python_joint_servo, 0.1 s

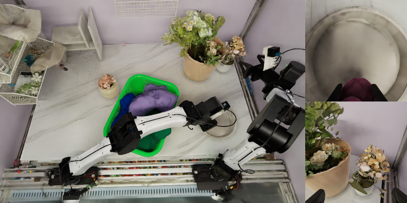R joints -40 99 59 21 -59 -15, 435 -472 222, 92 34 -18, 35 -94 -1, 91. L joints -70 151 137 -39 0 1, 225 -303 52, 21 -55 -81, -94 -35 0, 36. Camera -99 -29 859, 47 -1 -88, -2 -100 0
right.servo_j([-0.704, 1.727, 1.036, 0.368, -1.032, -0.266])
right.gripper.move(0.091)
left.servo_j([-1.223, 2.643, 2.398, -0.679, -0.009, 0.018])
left.gripper.move(0.036)

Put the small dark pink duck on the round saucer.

left.servo_j([-1.221, 2.652, 2.356, -0.638, -0.005, 0.019])
left.gripper.move(0.032)
